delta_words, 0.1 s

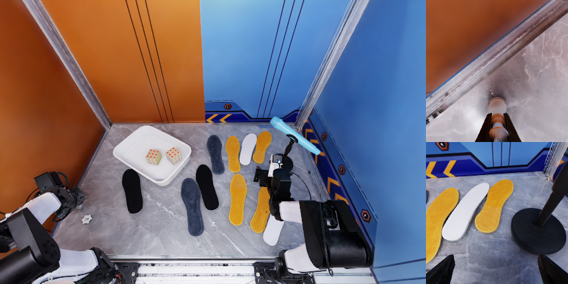R 249 708 442, 8 41 91, 100 1 -9, 92. L -581 738 303, -38 87 31, 62 0 78, 15. Camera 788, 0 76 65, 100 1 0

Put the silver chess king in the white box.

R right 0 L right 1 up 19 near 1 tipaway 0 close 15
